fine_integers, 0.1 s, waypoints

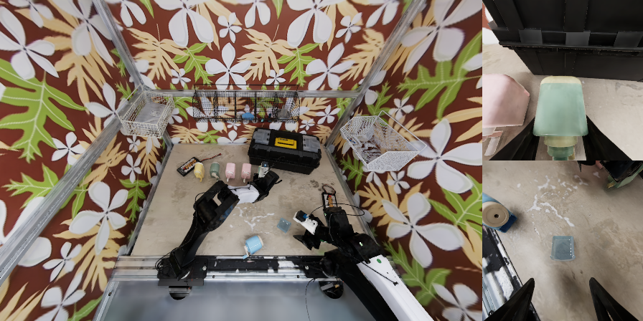R 135 -196 85, 35 51 -79, 82 -57 0, 77. L 438 -63 49, 83 -12 -55, -14 -99 0, 54. Camera -44 63 795, 63 0 -78, 0 -100 0
13464,-19643,8467,-24029,-12591,-8298,7696,43798,-6292,4947,26977,-1948,14642,5366

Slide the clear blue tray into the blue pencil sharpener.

13422,-19631,8444,-23970,-12701,-8250,7667,43594,-6095,4749,27036,-2125,14712,1972
